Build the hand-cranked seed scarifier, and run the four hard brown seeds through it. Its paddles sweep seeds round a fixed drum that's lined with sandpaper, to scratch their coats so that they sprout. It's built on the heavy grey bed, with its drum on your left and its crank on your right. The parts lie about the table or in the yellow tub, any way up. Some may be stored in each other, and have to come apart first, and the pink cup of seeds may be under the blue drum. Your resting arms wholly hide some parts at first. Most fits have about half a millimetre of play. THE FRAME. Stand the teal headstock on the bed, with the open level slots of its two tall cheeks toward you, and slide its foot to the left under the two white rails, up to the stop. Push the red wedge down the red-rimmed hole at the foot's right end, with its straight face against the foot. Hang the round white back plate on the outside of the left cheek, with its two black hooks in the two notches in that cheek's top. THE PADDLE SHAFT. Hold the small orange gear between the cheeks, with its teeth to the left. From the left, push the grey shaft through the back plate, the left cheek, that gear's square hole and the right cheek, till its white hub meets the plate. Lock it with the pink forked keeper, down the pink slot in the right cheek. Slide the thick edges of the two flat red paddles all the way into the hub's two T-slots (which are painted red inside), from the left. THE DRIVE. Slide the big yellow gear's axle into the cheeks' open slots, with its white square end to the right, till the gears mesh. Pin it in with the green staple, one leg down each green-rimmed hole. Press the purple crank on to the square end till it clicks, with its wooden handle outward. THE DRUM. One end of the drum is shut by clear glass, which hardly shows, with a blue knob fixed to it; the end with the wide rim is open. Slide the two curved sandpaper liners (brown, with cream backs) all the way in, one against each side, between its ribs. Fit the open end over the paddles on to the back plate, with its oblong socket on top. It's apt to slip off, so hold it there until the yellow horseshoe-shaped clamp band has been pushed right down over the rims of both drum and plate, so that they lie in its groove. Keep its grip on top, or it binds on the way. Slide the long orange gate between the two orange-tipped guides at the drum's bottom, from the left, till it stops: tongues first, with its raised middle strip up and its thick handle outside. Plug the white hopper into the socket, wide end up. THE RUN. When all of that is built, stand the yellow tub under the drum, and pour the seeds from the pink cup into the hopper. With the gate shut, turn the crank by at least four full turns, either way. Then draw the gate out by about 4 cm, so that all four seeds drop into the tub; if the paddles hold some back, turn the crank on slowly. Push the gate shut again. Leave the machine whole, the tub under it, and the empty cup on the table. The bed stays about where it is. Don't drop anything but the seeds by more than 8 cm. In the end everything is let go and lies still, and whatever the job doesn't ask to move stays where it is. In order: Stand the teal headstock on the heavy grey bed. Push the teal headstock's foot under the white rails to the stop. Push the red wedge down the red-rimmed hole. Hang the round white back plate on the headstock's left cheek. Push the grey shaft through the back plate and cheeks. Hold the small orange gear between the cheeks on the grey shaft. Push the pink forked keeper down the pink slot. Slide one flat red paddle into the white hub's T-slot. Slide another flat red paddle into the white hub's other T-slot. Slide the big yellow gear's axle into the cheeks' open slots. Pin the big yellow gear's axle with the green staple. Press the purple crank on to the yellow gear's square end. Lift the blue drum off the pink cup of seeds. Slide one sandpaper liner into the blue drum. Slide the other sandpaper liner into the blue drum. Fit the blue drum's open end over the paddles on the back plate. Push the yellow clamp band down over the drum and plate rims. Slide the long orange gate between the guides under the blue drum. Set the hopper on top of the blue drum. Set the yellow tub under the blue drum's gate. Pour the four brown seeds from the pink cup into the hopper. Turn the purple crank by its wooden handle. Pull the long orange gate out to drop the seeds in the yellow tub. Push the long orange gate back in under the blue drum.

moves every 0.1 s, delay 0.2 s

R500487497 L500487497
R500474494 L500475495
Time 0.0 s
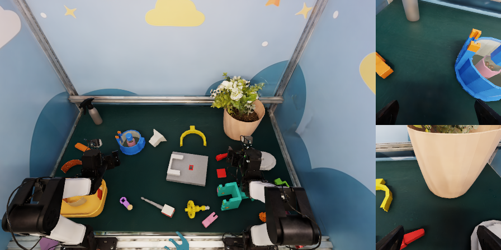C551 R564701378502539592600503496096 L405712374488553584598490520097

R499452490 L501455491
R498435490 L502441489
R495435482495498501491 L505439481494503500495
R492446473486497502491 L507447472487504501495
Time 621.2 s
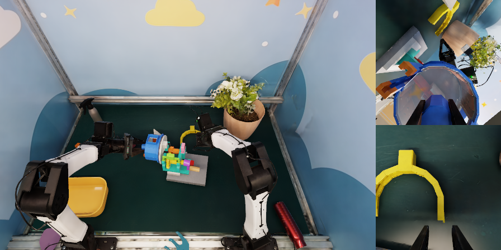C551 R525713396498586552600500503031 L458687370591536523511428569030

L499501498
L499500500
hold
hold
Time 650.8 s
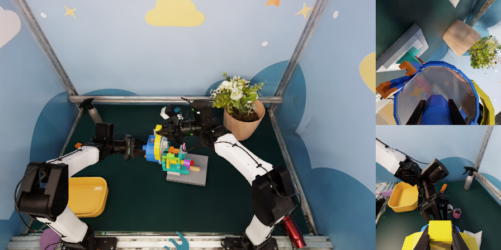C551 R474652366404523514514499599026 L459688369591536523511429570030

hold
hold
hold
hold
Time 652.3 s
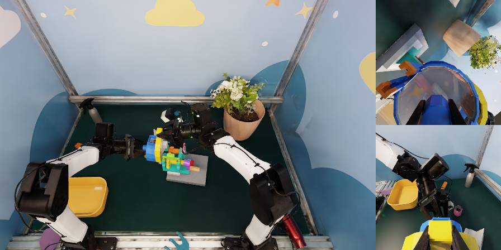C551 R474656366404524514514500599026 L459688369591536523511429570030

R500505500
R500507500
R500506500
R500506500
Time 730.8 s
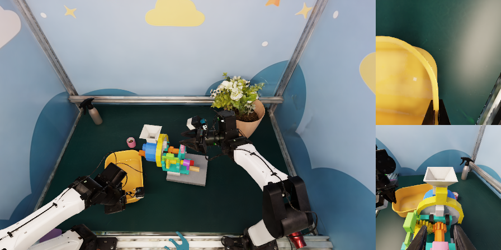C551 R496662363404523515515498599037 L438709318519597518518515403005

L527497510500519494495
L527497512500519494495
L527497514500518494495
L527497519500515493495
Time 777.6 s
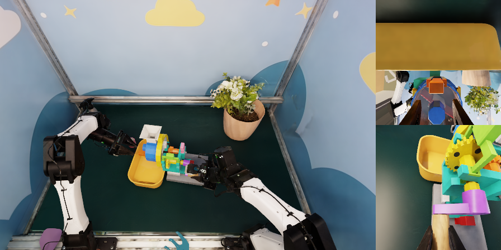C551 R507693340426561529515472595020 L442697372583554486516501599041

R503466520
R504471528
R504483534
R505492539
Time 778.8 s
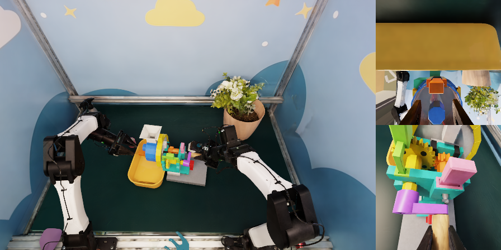C551 R510690359427562529516474595020 L442697372583554486516501599041

R493522470
R493508468
R495496469
R495489470
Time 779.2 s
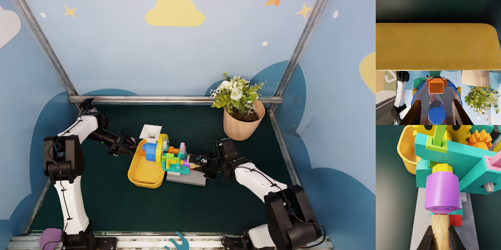C551 R509699352426562526513475596020 L442697372583554486516501599041

R496479474
R496472478
R498467488
R500462498
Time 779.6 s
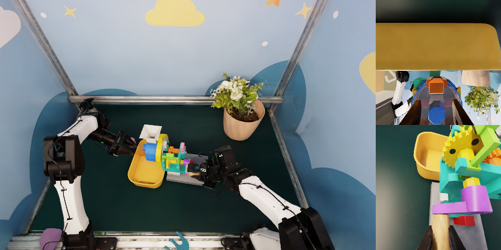C551 R507695341426561529515472595020 L442697372583554486516501599041

R502463510
R503464518
R504471528
R504480534
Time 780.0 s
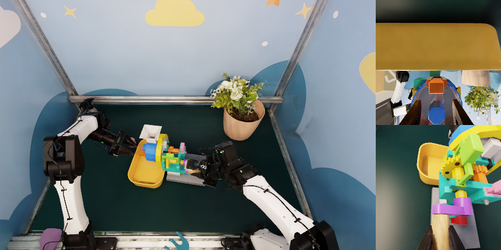C551 R507685340427562529515474595020 L442697372583554486516501599041

R504493538
R504503538
R503516533
R503525528
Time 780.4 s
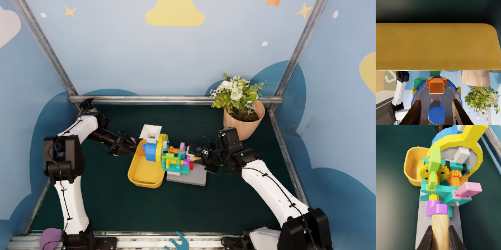C551 R509679351427562530517474595020 L442697372583554486516501599041

R502532519
R500536511
R498538498
R496537489
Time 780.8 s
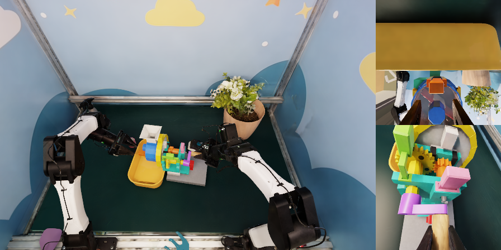C551 R510687359427562529516475595020 L442697372583554486516501599041

R494530478
R492522471
R493506469
R495498469
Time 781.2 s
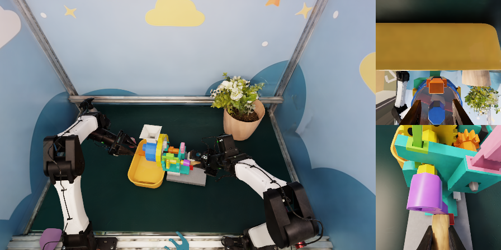C551 R510698355427563527515476596020 L442697372583554486516501599041

R495488471
R496480473
R497472480
R497467485
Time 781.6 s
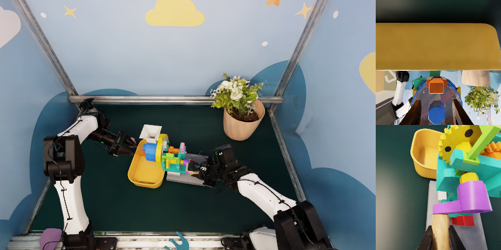C551 R508697343426561529514473595020 L442697372583554486516501599041

R500463498
R501461508
R503465519
R504470527
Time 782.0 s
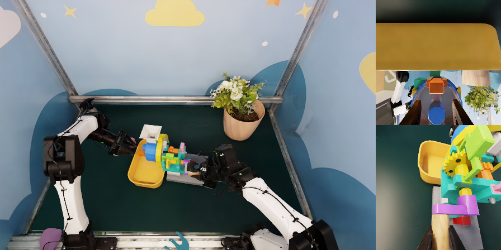C551 R507687340426561529515473595020 L442697372583554486516501599041

R504482533
R505491538
R504504538
R503514535
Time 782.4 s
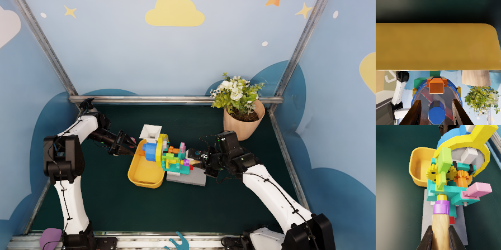C551 R509679348427562529516474595020 L442697372583554486516501599041

R502525527
R502532521
R499536509
R497539499
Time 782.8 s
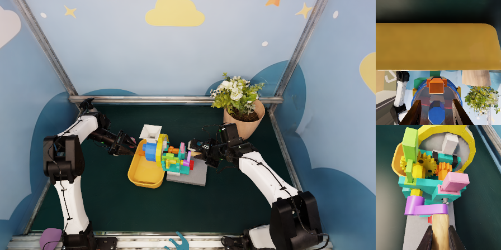C551 R510684358427562529517475595020 L442697372583554486516501599041

R496536488
R494532479
R493522470
R493509468
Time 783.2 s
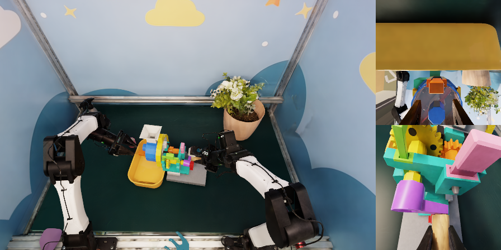C551 R510696357427562529515474595020 L442697372583554486516501599041

R495497469
R495489470
R496480474
R496473477
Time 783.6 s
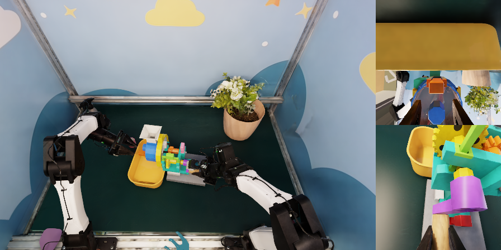C551 R508699346426561528514473595020 L442697372583554486516501599041

R498467488
R500462497
R501464508
R502467514
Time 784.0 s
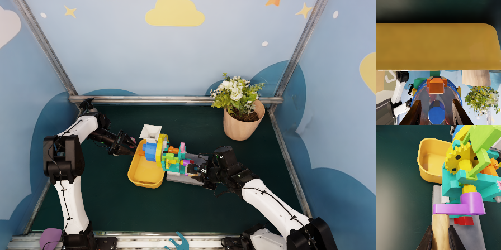C551 R507692339426560530515472595020 L442697372583554486516501599041

R502477513
R500488508
R499495503
R499496502
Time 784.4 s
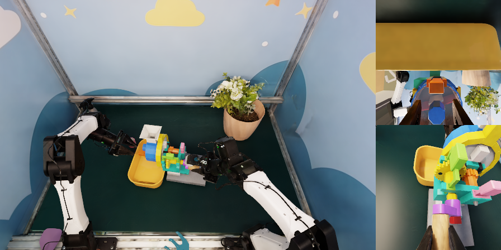C551 R508682342427562529516474595020 L442697372583554486516501599041

R499495503
R499495503
R499495503
R499496502
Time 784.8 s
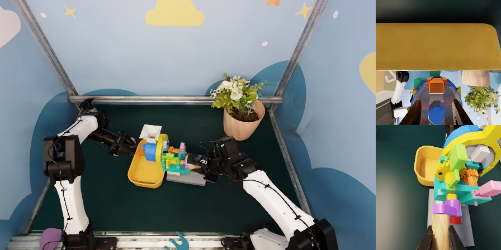C551 R508682342427562528515474595020 L442697372583554486516501599041

R498497501
R498497501
R498497501
R499497501
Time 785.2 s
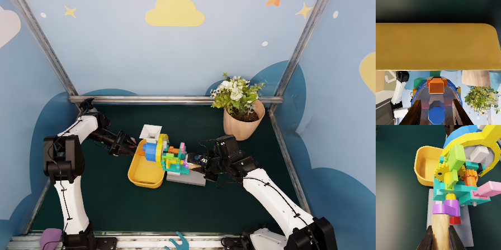C551 R508681343427562527515475596020 L442697372583554486516501599041

R499498501
R499498500
R498498500
R499498500
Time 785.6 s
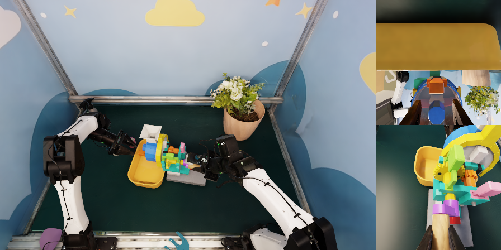C551 R508681343427562528515475596020 L442697372583554486516501599041

R499498501
R499498501
hold
hold
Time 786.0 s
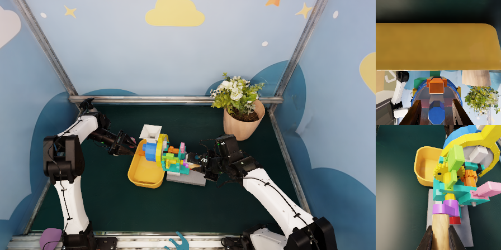C551 R508681343427562527515475596020 L442697372583554486516501599041

hold
L506504499
L512507498500500501500
L516509497
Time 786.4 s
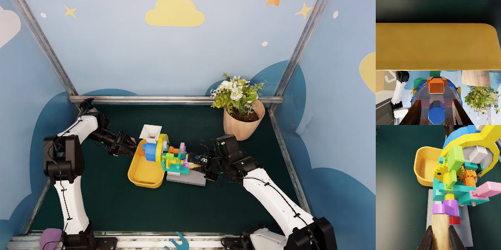C551 R508681343426562528515475596020 L442697372583554486516501599041

L516506500
L512503503503499501500
L509502505503498501500
L508502504503498500500
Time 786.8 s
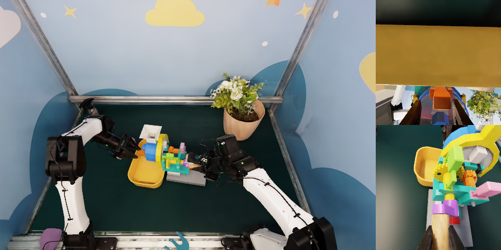C551 R508681343426562528515475596020 L446700369583554484517504598041

L509502503503499500500
L510502503
L509501504
L506499504
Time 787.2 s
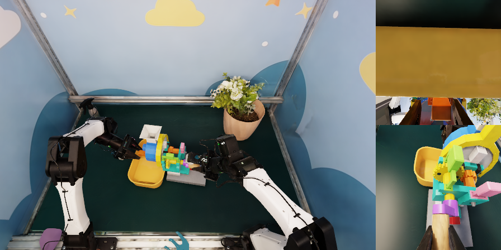C551 R508681343426562528515475596020 L448702369582555485516503599041

L504497504
L502496504
L502496503
L502496503
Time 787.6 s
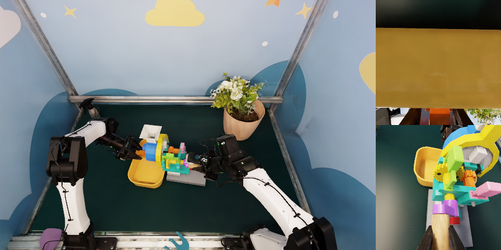C551 R508681343426562528515475596020 L450703370582555485516502599041

L502496502
L502497501
L502499500
hold
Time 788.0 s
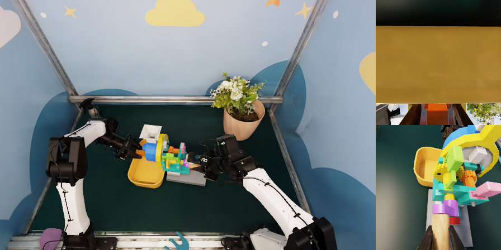C551 R508681343426562528515475596020 L450703370582556486516501599041

hold
hold
hold
L500499500500500500477
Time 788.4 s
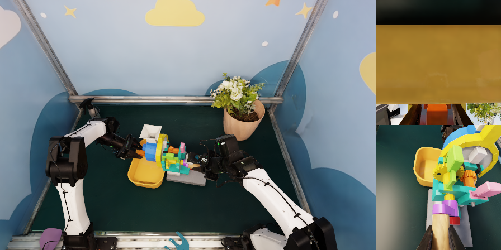C551 R508681343426562528515475596020 L450703370582556487516501599041

L500500500500500500477
L500500500500500500488
hold
hold
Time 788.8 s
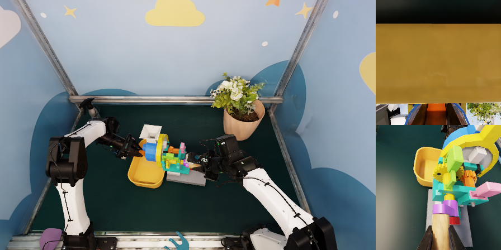C551 R508681343426562528515474596020 L450702370582555487516500599022

hold
L500500500499500500506
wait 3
L497500501
L494501501500500501500
L492502502
L490503502
L489504503500501502500
L486505503
L485506503
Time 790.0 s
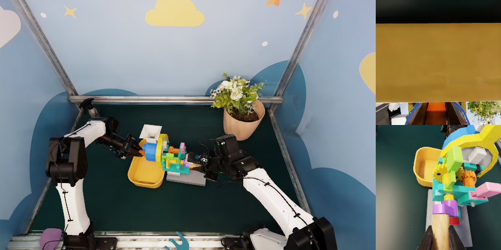C551 R508681343426562528515474596020 L450702370582555487516500599022

L483507503499500502500
L482508503
L479508504
L477509504
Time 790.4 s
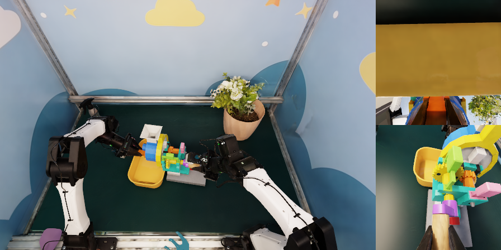C551 R508681343426562528515474596020 L449702371582556486517499598022

L476510504
L476510504
L481510503
L485510503
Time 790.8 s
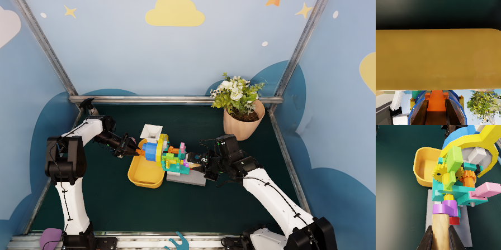C551 R508681343426562528515474595020 L446701371582556487517499599022

L484510503
L482510503
L482510503
L481510503
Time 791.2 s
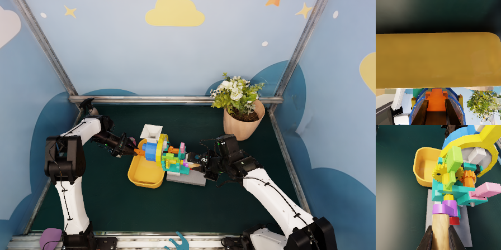C551 R508681343426562528515474595020 L444701372582556487517499599022

L481510503
L483510503
L485510502
L487510502
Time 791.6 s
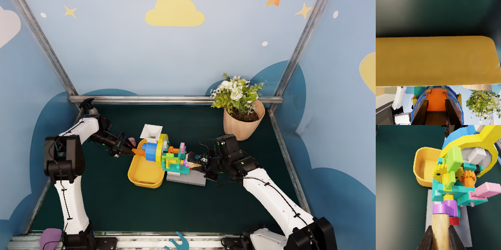C551 R508681343426562528515474595020 L441701372582556487517499599022

L489510502
L489510501
L489510501
L489510501
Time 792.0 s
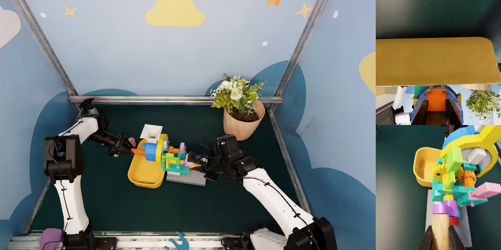C551 R508681343426561528515474595020 L441701372582556487517499599022

L490510501
L492509501
L496507501
L499506500
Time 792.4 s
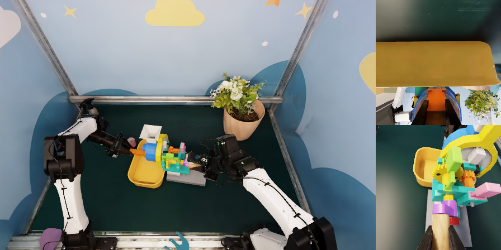C551 R508681343426561528515474595020 L439702372582555487516500599022

L500506500
L500506501
L500505501
L500505501
L500505501
L500505500
L500504500
L500504500
L500503500
L499503500
